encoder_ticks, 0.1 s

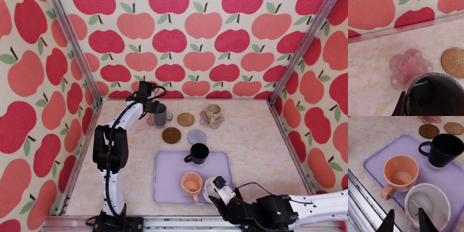R joints 93 47 31 -36 37 37, 89 -79 148, 57 52 -63, 67 -74 0, 34. L joints -11 118 101 -33 1 1, 542 192 160, 63 -15 -76, -24 -97 -1, 7. Camera -128 77 882, 64 0 -77, 0 -100 0
3106,2583,2398,1642,2465,2471,34,1921,3389,3198,1676,2058,2064,7

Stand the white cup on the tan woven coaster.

3045,2621,2369,1754,2409,2409,35,1926,3422,3281,1614,2051,2053,0
